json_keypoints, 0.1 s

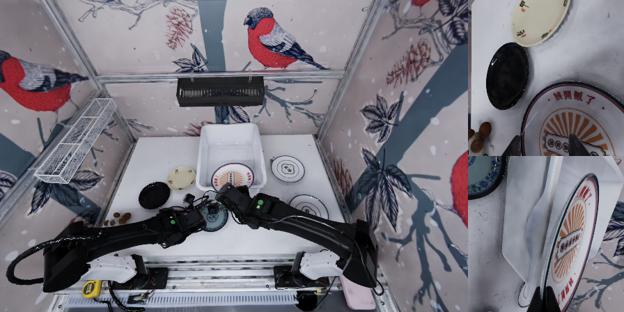R 244 -71 210, 73 12 -68, 65 21 73, 4. L 219 192 99, 69 34 -64, -18 -78 -60, 38. Camera -121 -63 877, 64 1 -77, -1 -100 -2
{"right": {"points": [156.4, -85.4, 291.4, 235.9, -73.9, 201.5, 251.5, -68.8, 219.2]}, "left": {"points": [136.3, 151.7, 176.1, 214.0, 169.4, 81.7, 224.2, 215.0, 116.8]}}

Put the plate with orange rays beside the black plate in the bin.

{"right": {"points": [205.4, -76.3, 313.4, 291.0, -57.1, 231.0, 303.0, -53.7, 246.7]}, "left": {"points": [122.5, 140.1, 178.9, 191.4, 172.2, 81.6, 203.2, 213.4, 121.0]}}
